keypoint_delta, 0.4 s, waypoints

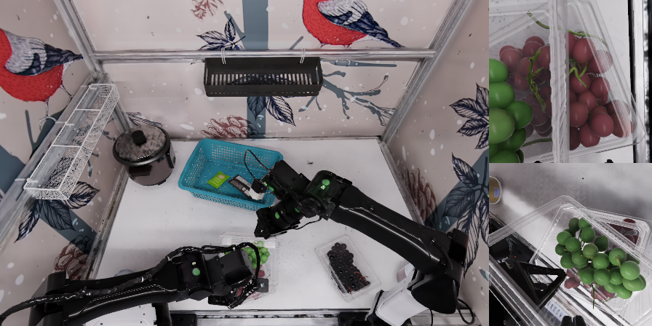R 33 646 298, -52 85 -3, 76 49 43, 0. L -36 779 208, 28 94 20, -8 24 -97, 34. Camera 885, -1 77 64, 100 1 0

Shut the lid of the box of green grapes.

R486510488515509505517507503 L478468488487505499481503509
